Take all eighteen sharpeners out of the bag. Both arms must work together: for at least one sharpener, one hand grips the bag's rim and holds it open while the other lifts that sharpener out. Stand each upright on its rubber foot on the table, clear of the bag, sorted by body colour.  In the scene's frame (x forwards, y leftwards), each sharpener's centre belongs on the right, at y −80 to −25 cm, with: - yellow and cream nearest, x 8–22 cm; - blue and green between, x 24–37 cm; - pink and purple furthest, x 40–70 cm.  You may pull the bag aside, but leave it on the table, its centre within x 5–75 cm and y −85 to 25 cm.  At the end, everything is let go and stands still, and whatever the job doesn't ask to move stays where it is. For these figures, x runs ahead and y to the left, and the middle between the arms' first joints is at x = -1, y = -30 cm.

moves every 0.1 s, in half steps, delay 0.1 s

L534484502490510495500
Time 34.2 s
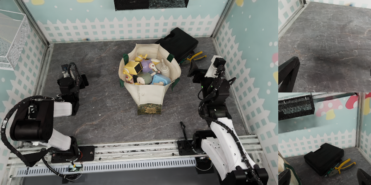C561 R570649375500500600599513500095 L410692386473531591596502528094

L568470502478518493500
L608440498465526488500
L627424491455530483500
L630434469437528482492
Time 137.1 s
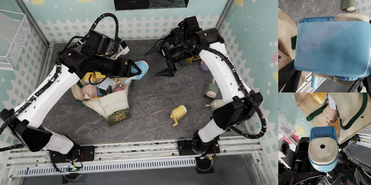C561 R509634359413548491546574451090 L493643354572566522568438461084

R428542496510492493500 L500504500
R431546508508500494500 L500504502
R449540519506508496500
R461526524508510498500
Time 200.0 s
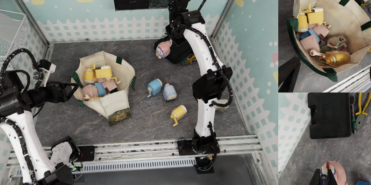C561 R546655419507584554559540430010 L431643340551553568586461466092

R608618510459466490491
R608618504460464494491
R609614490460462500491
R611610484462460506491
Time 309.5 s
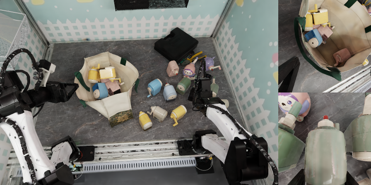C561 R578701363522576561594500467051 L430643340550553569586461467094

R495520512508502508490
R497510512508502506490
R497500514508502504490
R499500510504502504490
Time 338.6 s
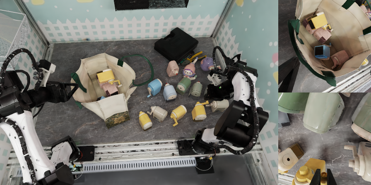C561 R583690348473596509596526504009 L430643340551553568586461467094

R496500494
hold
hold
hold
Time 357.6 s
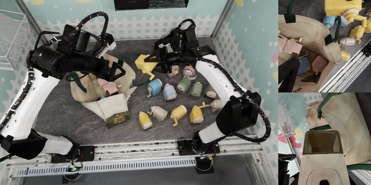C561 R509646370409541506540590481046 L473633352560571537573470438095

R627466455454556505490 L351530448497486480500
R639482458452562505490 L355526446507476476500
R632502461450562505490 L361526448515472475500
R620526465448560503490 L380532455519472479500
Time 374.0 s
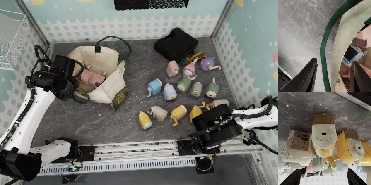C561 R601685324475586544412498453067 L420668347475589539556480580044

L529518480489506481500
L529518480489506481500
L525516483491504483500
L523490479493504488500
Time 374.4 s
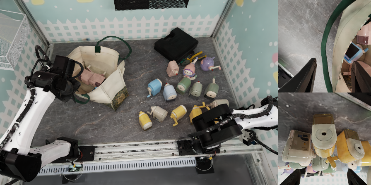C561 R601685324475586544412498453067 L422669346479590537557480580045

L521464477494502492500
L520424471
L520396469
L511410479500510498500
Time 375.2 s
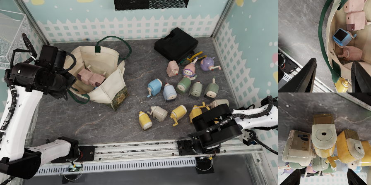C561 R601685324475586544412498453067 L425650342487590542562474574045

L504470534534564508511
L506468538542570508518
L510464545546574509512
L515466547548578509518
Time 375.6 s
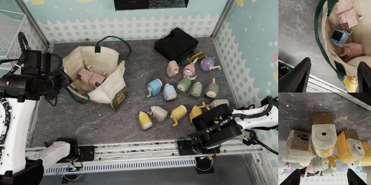C561 R601685324475586544412498453067 L422648343497584554578468554064

L523464547550582509513
L527466546550580509519
L530466542551576511513
L528464536549570511510
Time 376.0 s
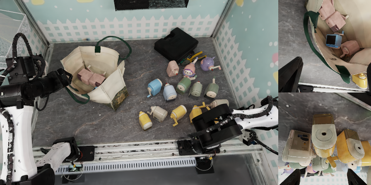C561 R601685324475586544412498453067 L421647347514574566590463524088

L526464532547562511500
L523464525538546508500
L519470521530534506500
L515474517522522505500
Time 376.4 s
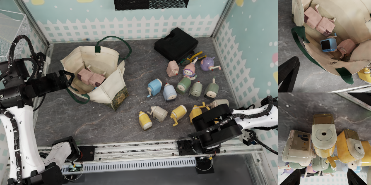C561 R601685324475586544412498453067 L423646349528565571593463497094

L509480517518514503500
L507484514514510503500
L505484514512508503500
L503486512510506503500
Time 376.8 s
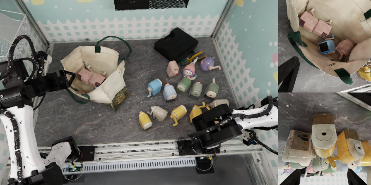C561 R601685324475586544412498453067 L424644350531562572593464490094

L502490508508504500500
L502494506
hold
hold
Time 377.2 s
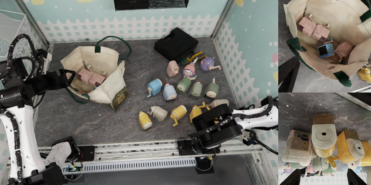C561 R601685324475586544412498453067 L424642352533558574593465486094

L498504498
L498504498
L500504498
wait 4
R495478512504490496500 L508510502493510510500
R491456522507480490500 L518520505491520518500
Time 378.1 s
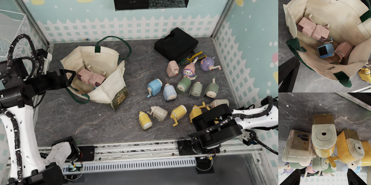C561 R601685324475586544412498453067 L424643352533558574593465486094

R484448535513464483500 L527532512486532529495
R477448547519452477500 L533536516486542537495
R463458552525444475500 L535540522485550545494
R459460558530438474500 L533546526487554549500
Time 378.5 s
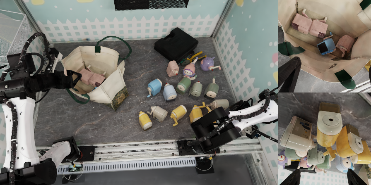C561 R598680329475587543422508438067 L429648355538567563592473472089

R455458560534434470500 L532550532489558553495
R458456562536432468500 L528554540489560553500
R456456562540432468500 L519566547489562553500
R456456562540432470500 L513574549489562553500
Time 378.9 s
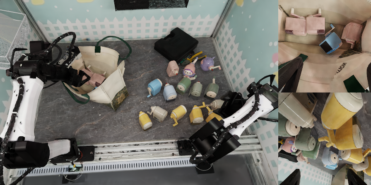C561 R589675336470585544449525417067 L436656362539580546584490446084

R453454559542432470500 L506582532487564553500
R451452557544432470500 L503584516485566553500
R447450555546430471505 L498582496483564551500
R443448553546430471505 L495582484483564549500
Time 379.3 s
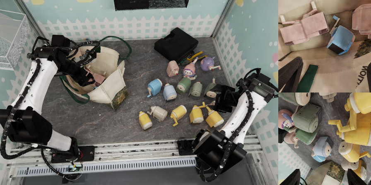C561 R579671343464582544485542410068 L440670369531591527564501423084

R439446551548430473505 L493578474483560545500
R439444551550430473500 L492578469482556541500
R437442551549430475500 L490580469482542533500
R433440550551430475500 L489578473485530525500
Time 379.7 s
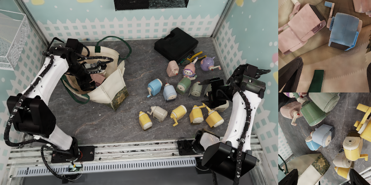C561 R568666347457579543522556420073 L441681367518597514539506408084

R429440552551430475505 L491552483489518517500
R427442552551432475505 L494528492495512512500
R425440556551432475505 L498512498498508508500
R423440558553434475500 L498510494496506506500
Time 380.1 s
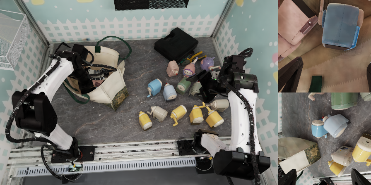C561 R555660350449576541554565446078 L440688365513599509531505405084

R417440559555436475500 L499508490494504506500
R411442559557436475500 L497510490494504506500
R401440559559436477505 L497508490494504506500
R394440560559438477505 L498508492494502504500
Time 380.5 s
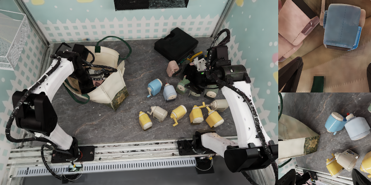C561 R541654354444574536574565483081 L440688366512599510529506404084

R383442556561438479505 L498504492
R375444553563438481500 L498502494
R363448546563438483500 L498498496
R353450542565438484500
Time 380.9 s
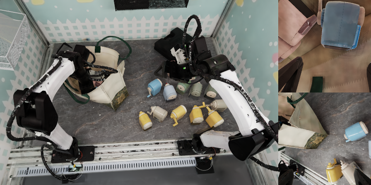C561 R522650357440574531580555523087 L440689365511599508528505404084

R348456532563442487505
R346460523561444489505
R363466516554452493506
R373468513550458497500
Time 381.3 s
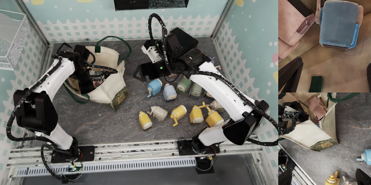C561 R500649357437573526570539559092 L440689364510599507528504404084

R417470515540474502500
R449468519530486506500 L500498504
R473466523522494507500
R477466521518496509500
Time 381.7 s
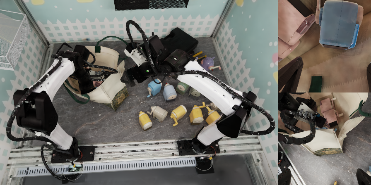C561 R490650356436573526562528573094 L440689364510599507528504404084

R477468519514496509500
R477472517512498509500
R481476515510498509500
R487484509508498506500
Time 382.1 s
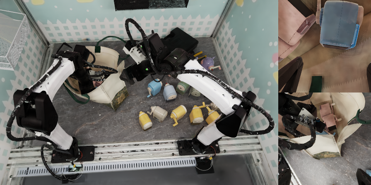C561 R488647357435571528561526575094 L440689365510599507528504404084

R494492506
R496496502
hold
hold
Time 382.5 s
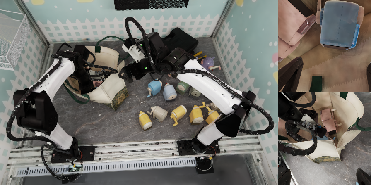C561 R487646359433568530560525576094 L440689365510599507528504404084

hold
L510524499500506500500
L518550495496512500500
L518568493496512500500
L516578493496510500500
L512566495
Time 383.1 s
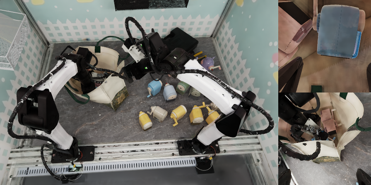C561 R487646359433568530560525576094 L442695365510599507524504403084

L511560491
L509552486494502500500
L507550482492502500500
L505536480492500500500
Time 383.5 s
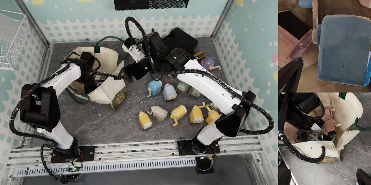C561 R487646359433568530560525576094 L443702367511599509523506403084

L503526480492500500500
L501518478492500500460
L501518478492500500460
L501516482494500500460
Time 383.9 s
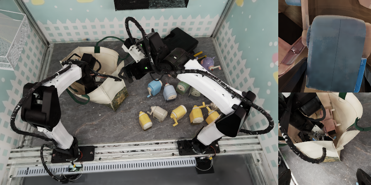C561 R487646359433568530560525576094 L443704366511599507522504403064

L503516484494500500460
L503516484494500500460
L503514484494500500460
L501514484
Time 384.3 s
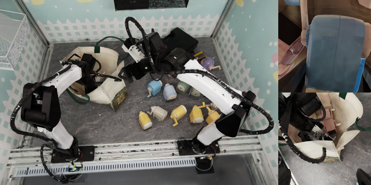C561 R487646358433568530560525576094 L443704366511599507522505403062

L501514484
L503514484
L503514484
L501514484
L501514484
L503514484
L503514484
L503514484
L501514484
L501514484
L501514484
L503514484
R521458487501506510500 L503492486
R542414472503510520500 L503472486
R565378456504514530500 L505434488498498496490
R581348442506516536500 L509396490505498490490
R592346435504518540500 L513354489515494479490
R594364431500518540500 L515324479524492469490
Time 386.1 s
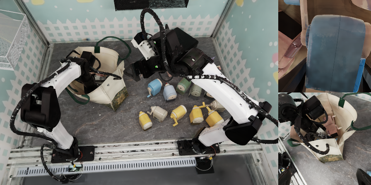C561 R495630352427559535560531573094 L444698365512599506522503403062

R598394425492520538500 L512312463530490464490
R601412421488520537500 L509314452532490460490
R603428416478522541500 L499324448534488460490
R607442412471524544500 L493326448538486460490
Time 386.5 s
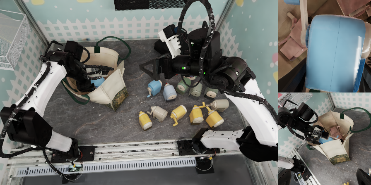C561 R510612341420543542560544567094 L445671361526594522527515405062

R584486431455526544500 L474328458548482465490
R561530453442526539500 L462328466556478469490
R522580493428524528496 L439338485563470479490
R497606526423524522500 L424346500567464490490
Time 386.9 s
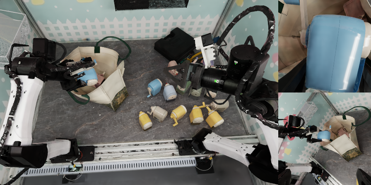C561 R524606330418532547555567550093 L438648354535582546541531414062

R486616539423524518500 L410356525568460496490
R486610543429526520500 L401356549570458502490
R490584537439526523500 L451376585563478487490
R494568534447526525500 L504392614558498473490
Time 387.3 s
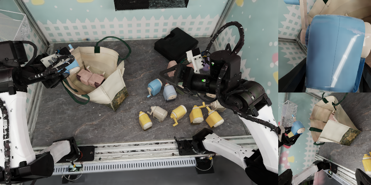C561 R523626336422547541555583511090 L423632356522566572559549436062

R480540529460524528500 L576426612540524460490
R466522528472522529500 L619452599527540453490
R471504520487514523500 L649474564513548451490
R483492519497512516500 L656482541505550452490
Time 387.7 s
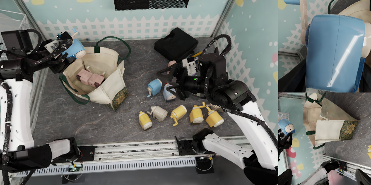C561 R520635340421548538546587485090 L432630372539555574562544435062

R495488518503510510500 L659486515499550454490
R499492514504508504500 L660488499492550456490
R501498512504506502500 L657494479488550457490
R501500510504506500500 L654496467484550459490
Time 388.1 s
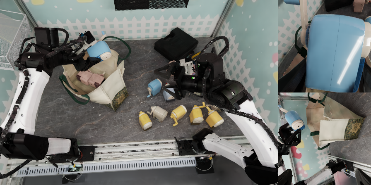C561 R519634341420545539541589481090 L457636374566551554550524416062

R502500508 L649498450480550463490
R502500504 L643498442478550465490
L634498427476550469490
L627500419474548470490
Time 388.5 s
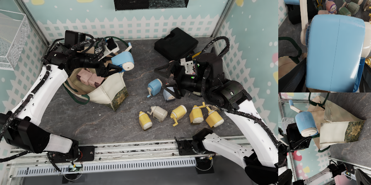C561 R519635343421545542541589481090 L481644367584548526528502404062

L609496418475544475490
L595492421477540477490
L559480449489526481490
L530470474497516484490
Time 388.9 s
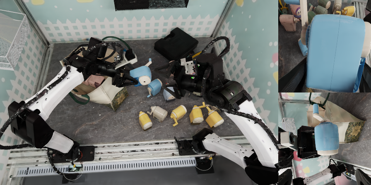C561 R519634343421545542541589482090 L499650354590544498507482402062

L510466493505506484490
L504466500507504486490
L504466500509504486490
L504466500509504486490
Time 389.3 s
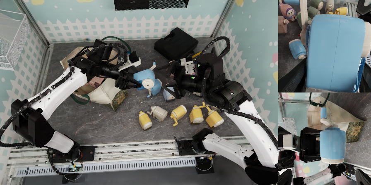C561 R519634343421545542541589482090 L501650352590542494503479402062

L502468500509504488490
L500474500508502492490
L498480500506500494490
L498484500
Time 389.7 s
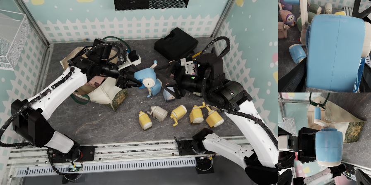C561 R519634343421545542541589482090 L502648352592539493501481402062

L498488498
L498494498
hold
L498504500
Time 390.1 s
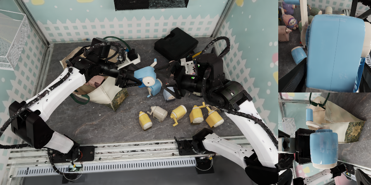C561 R519634343421545542541589482090 L502645352593537494500483401062

L500506502
L500506502
L500506500
L500506500
L500506500
L500506500
L500506500
L500504500
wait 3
R488506505503498490500
R473512513503498480500
